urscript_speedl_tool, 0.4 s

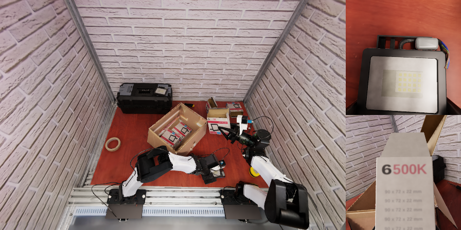R 274 618 422, -82 -5 56, 54 25 81, 37. L 241 876 265, 53 84 13, 21 2 -98, 92. Camera 893, 1 78 63, 100 -2 0

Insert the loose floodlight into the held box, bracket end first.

speedl(in_tool([0.000, 0.000, 0.000, 0.00, 0.00, 0.00]), a=5) # right
rq_move(159) # right
speedl(in_tool([0.001, -0.006, 0.000, 0.02, 0.00, -0.02]), a=5) # left
rq_move(112) # left
